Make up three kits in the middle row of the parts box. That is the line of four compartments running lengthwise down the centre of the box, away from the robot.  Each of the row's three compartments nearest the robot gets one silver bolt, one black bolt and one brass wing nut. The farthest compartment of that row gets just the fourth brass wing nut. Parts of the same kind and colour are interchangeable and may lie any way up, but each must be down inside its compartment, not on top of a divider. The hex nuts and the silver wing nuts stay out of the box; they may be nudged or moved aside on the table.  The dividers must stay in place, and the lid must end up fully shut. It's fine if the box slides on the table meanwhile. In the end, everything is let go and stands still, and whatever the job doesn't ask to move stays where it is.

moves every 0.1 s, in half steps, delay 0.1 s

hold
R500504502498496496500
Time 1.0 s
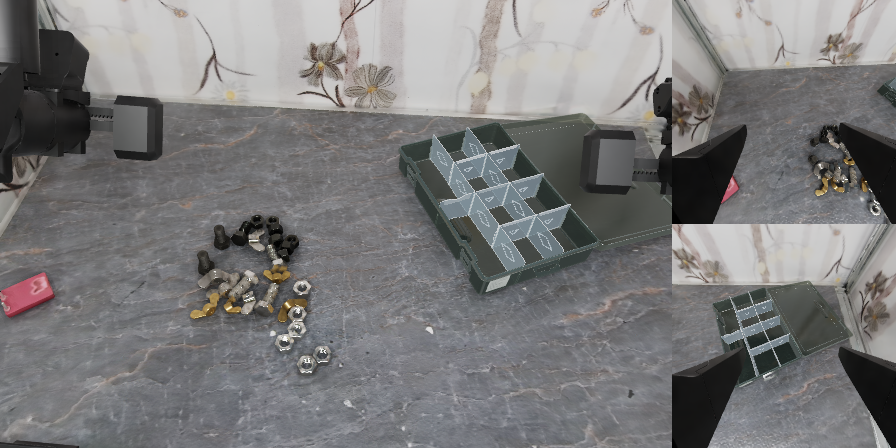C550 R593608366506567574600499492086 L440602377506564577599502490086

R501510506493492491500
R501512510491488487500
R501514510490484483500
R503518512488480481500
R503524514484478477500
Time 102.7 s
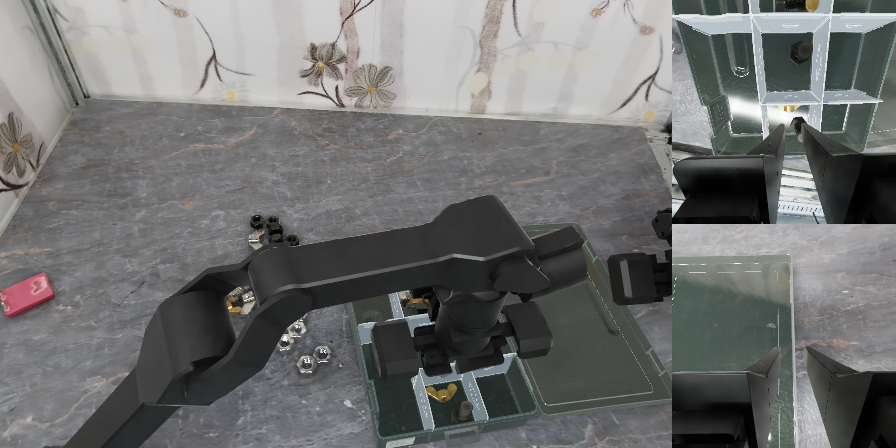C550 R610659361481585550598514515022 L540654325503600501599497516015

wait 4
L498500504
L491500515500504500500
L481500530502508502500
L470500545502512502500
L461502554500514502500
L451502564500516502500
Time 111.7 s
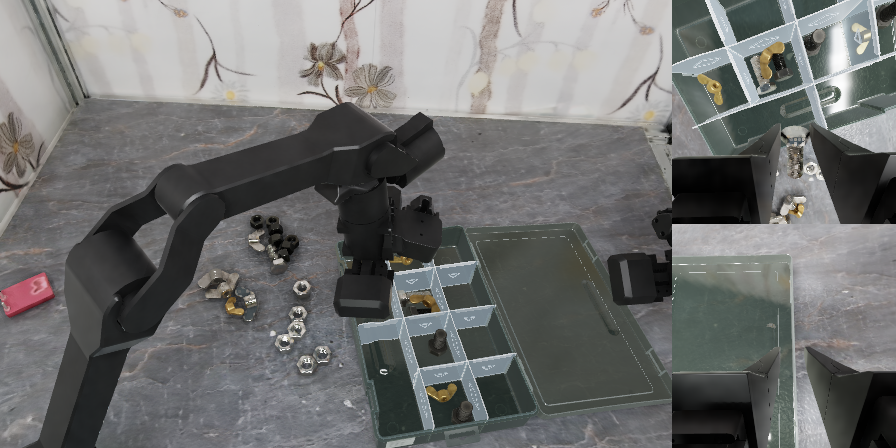C550 R610659361481585550598514515022 L522652352515599495477498403023

L575494435505566490500
L563494440505558492500
L550496447503548492500
L537496461503536494500
L520500476502520496500
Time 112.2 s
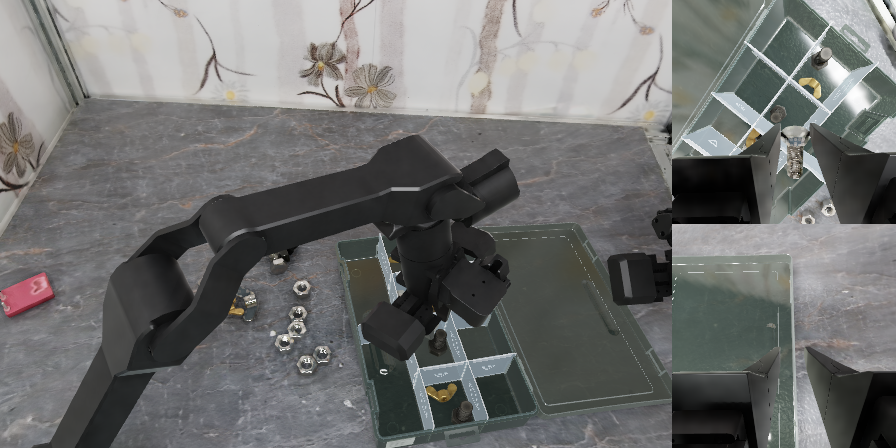C550 R610659361481585550598514515022 L538650337520597489433506426023

L507500491502508498500
hold
hold
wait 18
L500510500
L502522498
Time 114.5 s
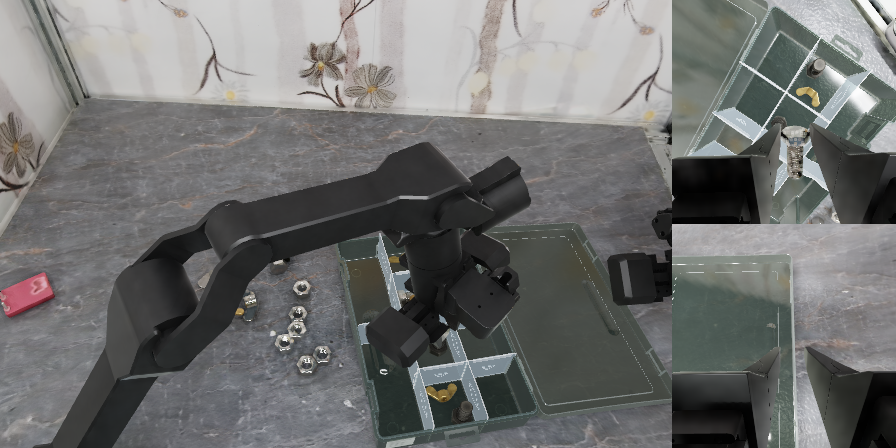C550 R610659361481585550598514515022 L540651335521597489428507430023

L502526500
L502526500
L500528500
L500528500
L502516500
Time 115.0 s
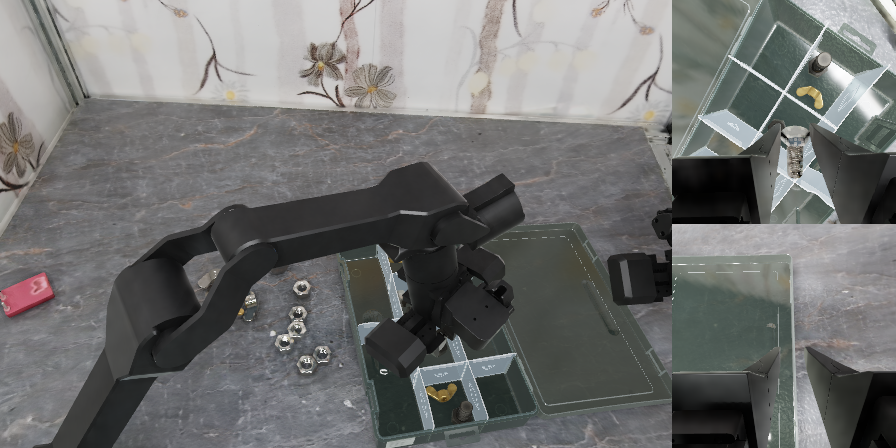C550 R610659361481585550598514515022 L540658335521597489428507431023

L500516500
L500518500
L500516500
L502510500
L500508500
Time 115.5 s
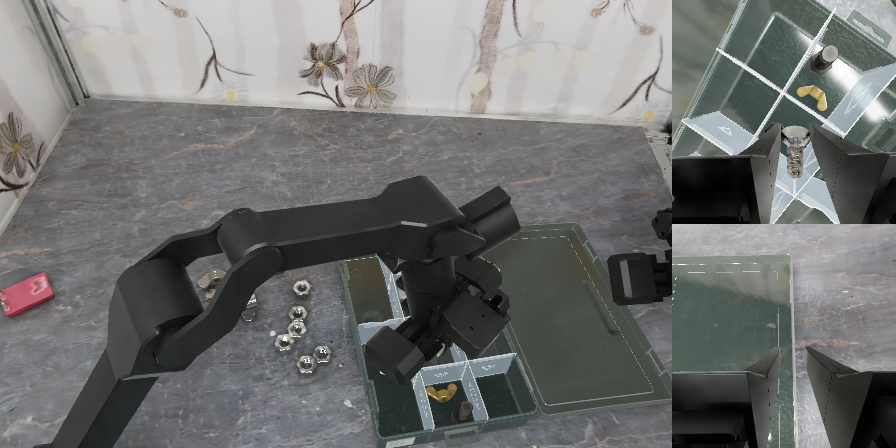C550 R610659361481585550598514515022 L540661335521597489428507431023

L498506500500500502514
L500502500500500502505
hold
L500502498498500500493
L500502500498498500507
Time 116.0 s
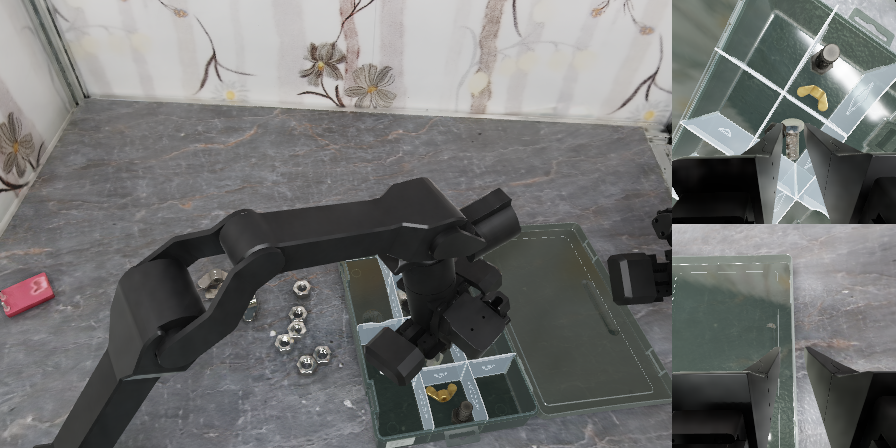C550 R610659361481585550598514515022 L540662335520597489428507431029

hold
hold
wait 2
L500492502
L500484500
L498474500
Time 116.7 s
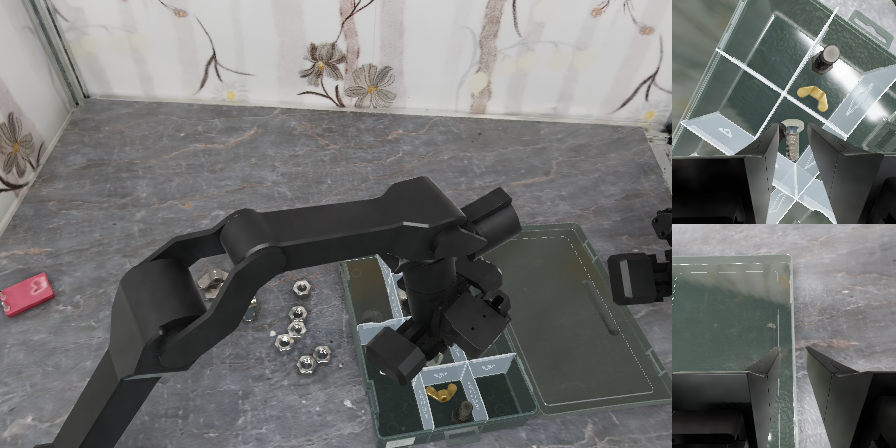C550 R610659361481585550598514515022 L540661335520597489429507430027

L498472500
L498468500
L500470498
L500476500
L500490500
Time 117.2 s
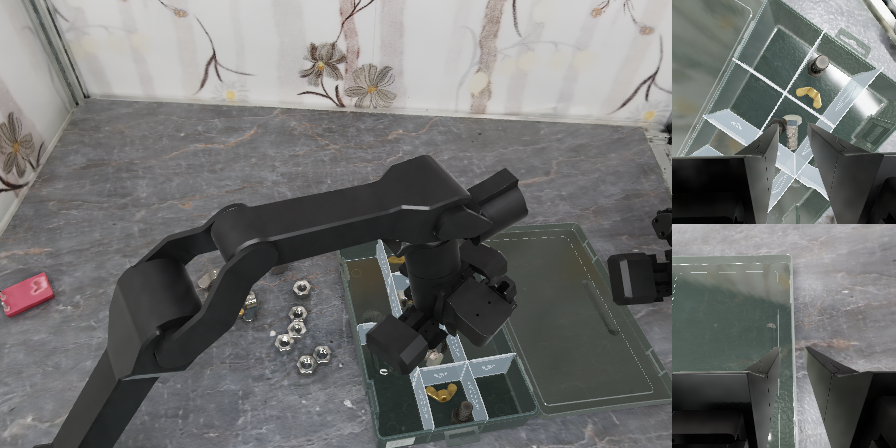C550 R610659361481585550598514515022 L540654335520597489429507430027

hold
hold
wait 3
L491502509500494500500
L463502531500478504500
L421506561499454510500
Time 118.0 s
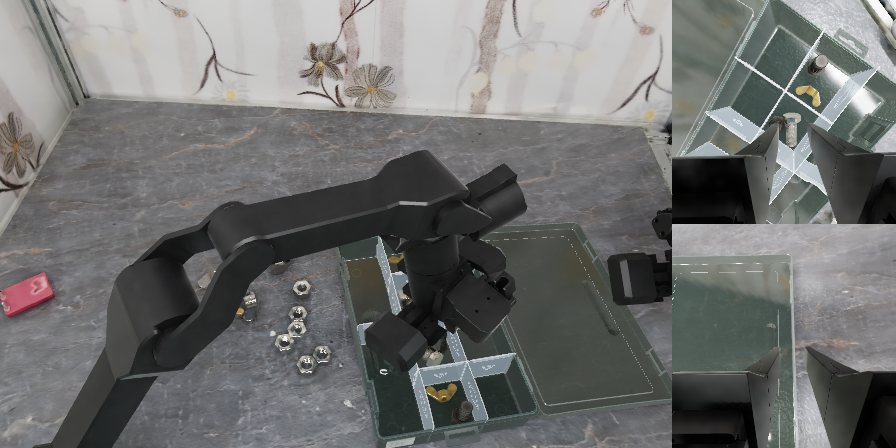C550 R610659361481585550598514515022 L539653336520597489431506428027

L383508581495432514500
L353514583495416516500
L332518575495408516500
L320518558495404516500
L318522536495404516500
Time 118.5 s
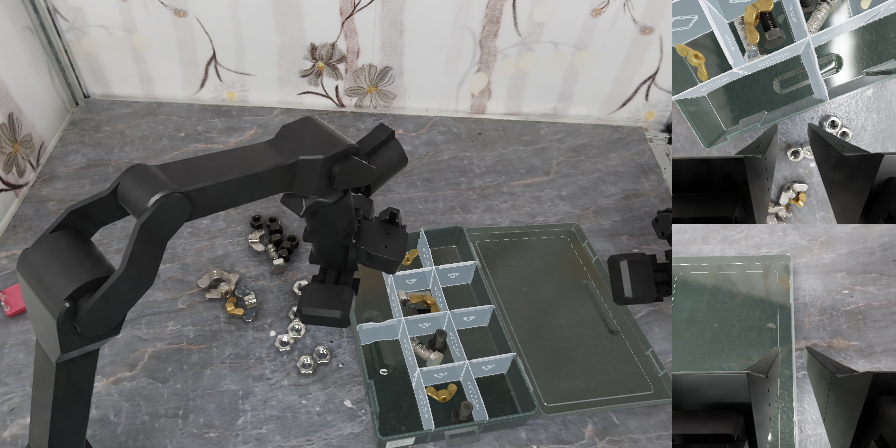C550 R610659361481585550598514515022 L505656355512599497489498401027

L333522515495410516500
L357522498495424514500
L393518489497442510500
L437510489501464506500
L477504494500486502500
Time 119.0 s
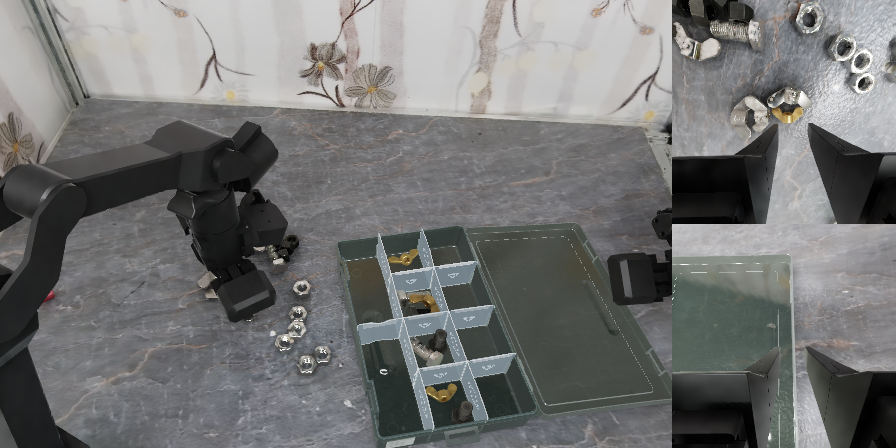C550 R610659361481585550598514515022 L470660357501600498552498415027

L496500498
hold
hold
hold
L502510502
L502524502500498500500
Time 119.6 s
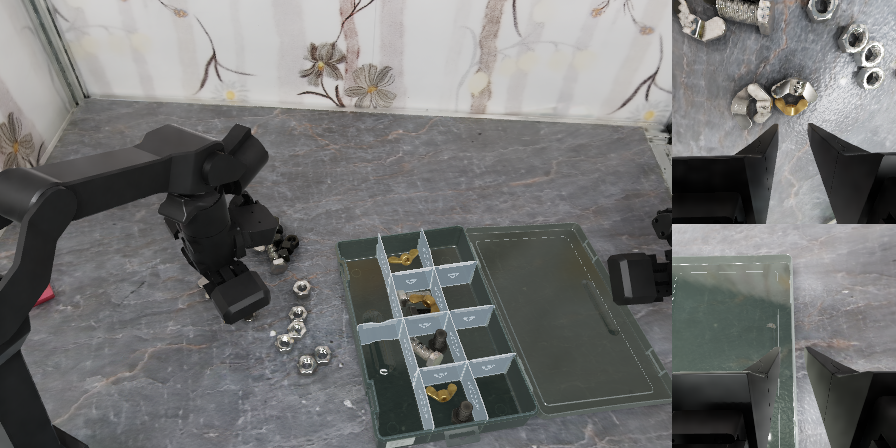C550 R610659361481585550598514515022 L468661357500600499555499417027

L502524500
L500520498
L502520500
L500522500
L500522500
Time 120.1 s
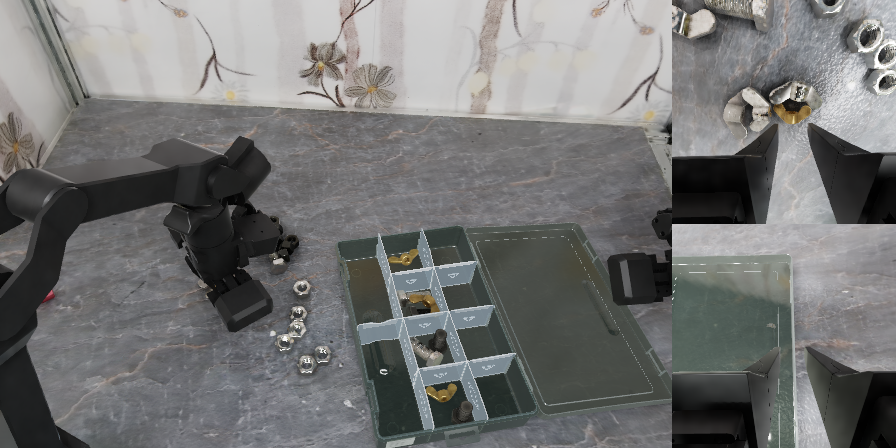C550 R610659361481585550598514515022 L469666357500600499555499417027

L502522498
L500520500
L500516498
L500508500
L500504500500500500494
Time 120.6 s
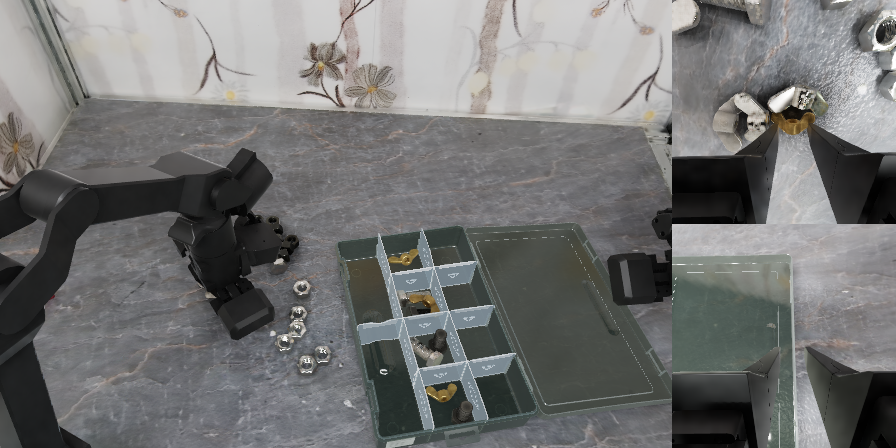C550 R610659361481585550598514515022 L469670357500600499555499417027

L500502500500500500494
L500500500500500500488
L500502498500500500490
L500502498500500500490
L500502498498500500493
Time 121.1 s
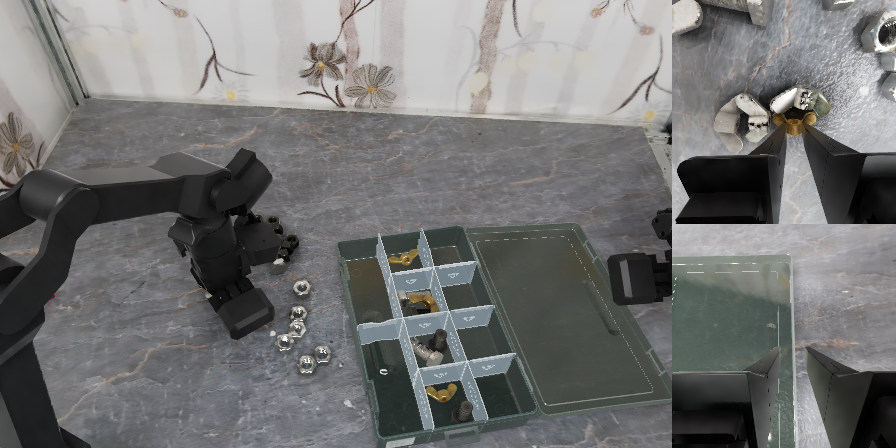C550 R610659361481585550598514515022 L469670358500600500556500417012

L500502498498500500493
L500500500500500500495
L500500500500500500504
L500490498
L500476500
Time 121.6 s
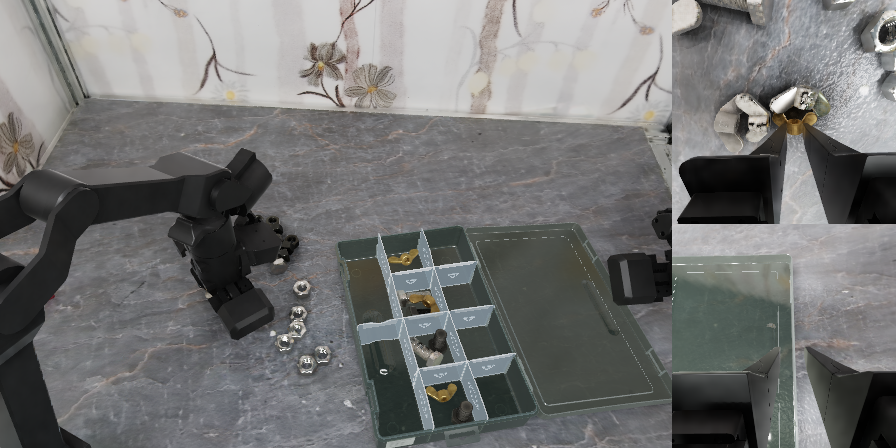C550 R610659361481585550598514515022 L469670358500600499556499417011

L500482502
L500478504
L502472504
L500466504
L500464502
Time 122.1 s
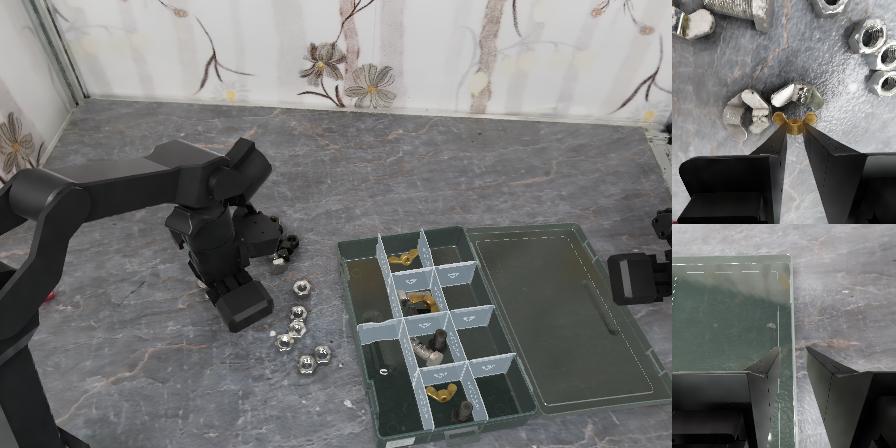C550 R610659361481585550598514515022 L469665357500600499556499417011

L500474500
L502486504
L502494504
L502496504
hold
